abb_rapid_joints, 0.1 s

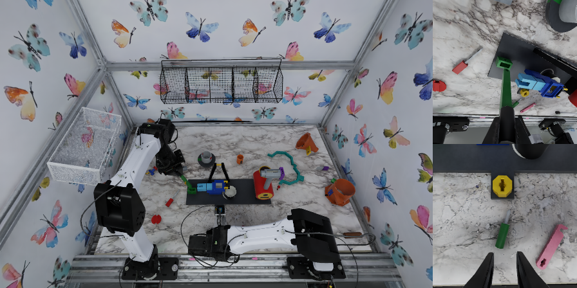R joints 86 112 76 -52 31 85, 112 45 52, 50 -1 -87, 0 -100 1, 30. L joints -10 100 95 -84 17 -33, 307 208 183, -3 -27 -96, 39 -89 24, 16. Camera -114 60 881, 63 0 -77, -1 -100 0
T_ROB_R: MoveAbsJ [85.7,111.8,76.2,-52.3,30.7,84.7], vmax, fine, tool0;
T_ROB_R: g_MoveTo 29.8;
T_ROB_L: MoveAbsJ [-9.5,100.2,95.4,-83.9,16.7,-32.5], vmax, fine, tool0;
T_ROB_L: g_MoveTo 16.3;

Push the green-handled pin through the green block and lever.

T_ROB_R: MoveAbsJ [85.7,111.9,75.9,-52.3,31.2,84.7], vmax, fine, tool0;
T_ROB_R: g_MoveTo 30.1;
T_ROB_L: g_MoveTo 0.4;
